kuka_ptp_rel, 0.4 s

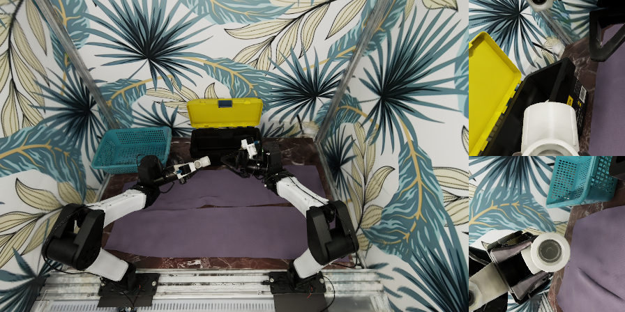R joints 17 90 58 14 -54 56, 367 -48 251, 30 94 -18, 25 -26 -93, 73. L joints -17 89 45 36 42 45, 379 68 229, 50 -86 -11, -71 -33 -63, 34. Camera -120 -61 891, 63 -2 -77, -1 -100 1

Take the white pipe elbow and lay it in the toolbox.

R: PTP_REL {A1 4.43, A2 7.45, A3 6.71, A4 1.90, A5 4.04, A6 1.83}
R: GRIP(74.5)
L: PTP_REL {A1 -0.01, A2 -0.07, A3 0.01, A4 -0.08, A5 0.00, A6 0.00}
L: GRIP(28.1)
